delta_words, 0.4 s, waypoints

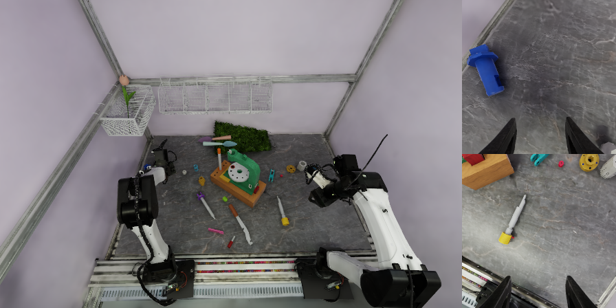R 337 688 342, -18 94 29, 86 1 52, 53. L -353 835 566, -29 77 57, 89 0 46, 48. Camera 888, 0 78 63, 100 0 0

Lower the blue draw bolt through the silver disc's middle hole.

R right 0 tipaway 0 close 1 L left 41 up 1 near 32 tipaway 4 ccw 16 tipleft 2 open 1
